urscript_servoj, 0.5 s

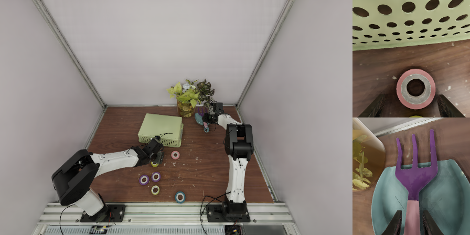R joints -2 132 98 -17 -16 11, 586 -275 31, 60 26 -76, -1 -94 -33, 28. L joints -45 100 52 -17 -14 -26, 299 72 20, 47 -12 -87, -25 -97 0, 72. Camera -53 -65 796, 65 1 -76, 0 -100 -1
servoj([-0.0389, 2.3066, 1.7039, -0.2967, -0.2787, 0.1914]) # right
rq_move(183) # right
servoj([-0.7828, 1.7371, 0.9043, -0.2912, -0.2464, -0.4601]) # left
rq_move(66) # left

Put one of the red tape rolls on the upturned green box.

rq_move(181) # right
servoj([-0.7860, 1.7782, 0.8977, -0.2248, -0.2479, -0.4629]) # left
rq_move(172) # left
